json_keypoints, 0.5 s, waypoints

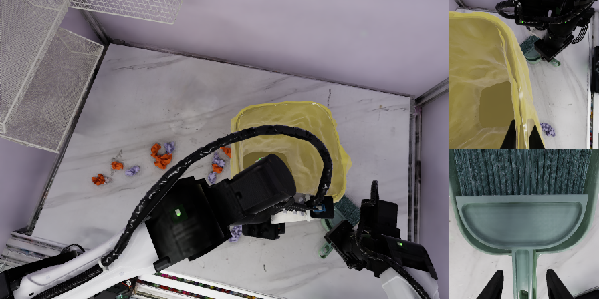R 233 -310 62, -1 0 -100, -61 -79 1, 44. L 275 -103 292, 16 -62 -77, -98 -18 -6, 6. Camera 234 1 770, 25 6 -97, 22 -98 0
{"right": {"points": [233.5, -309.5, 182.2, 252.3, -284.5, 62.0, 213.0, -335.4, 62.5]}, "left": {"points": [255.8, -28.5, 383.7, 262.2, -105.6, 291.0, 287.9, -100.8, 292.5]}}

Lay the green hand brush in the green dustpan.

{"right": {"points": [233.2, -308.5, 183.0, 250.3, -282.2, 62.7, 210.8, -334.2, 63.5]}, "left": {"points": [255.1, -26.9, 387.2, 265.6, -104.2, 295.5, 285.2, -100.5, 296.8]}}
